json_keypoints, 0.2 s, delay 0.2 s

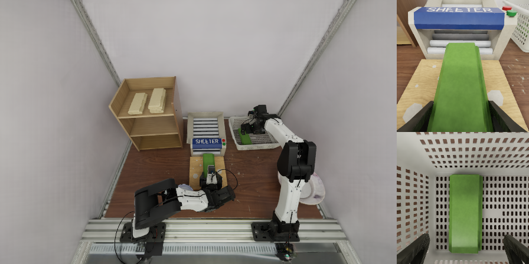R 532 -290 106, 44 2 -90, 4 -100 0, 89. L 262 -15 60, 92 3 -40, 3 -100 -2, 71. Camera -42 39 795, 64 1 -77, 0 -100 -1
{"right": {"points": [479.8, -292.2, 213.6, 530.2, -235.2, 105.9, 534.7, -344.5, 105.7]}, "left": {"points": [151.7, -19.2, 108.2, 262.7, -60.7, 59.3, 260.3, 29.7, 60.7]}}

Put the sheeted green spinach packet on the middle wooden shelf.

{"right": {"points": [479.9, -292.1, 213.4, 530.3, -234.7, 105.8, 534.8, -344.7, 105.5]}, "left": {"points": [152.1, -19.5, 106.6, 263.2, -57.5, 57.9, 260.7, 26.4, 59.2]}}
